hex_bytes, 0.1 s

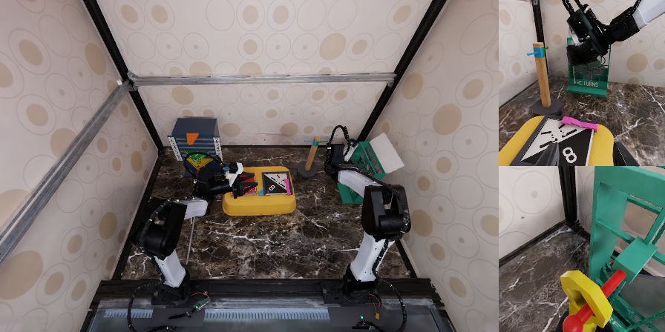R 438 720 633, 63 45 63, 70 1 -71, 14. L 8 669 483, 97 1 25, 25 -1 -97, 44. Camera 879, -1 77 64, 100 1 0

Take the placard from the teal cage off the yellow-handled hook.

7F17D97BE7F07FF800FFF800800800800800800885
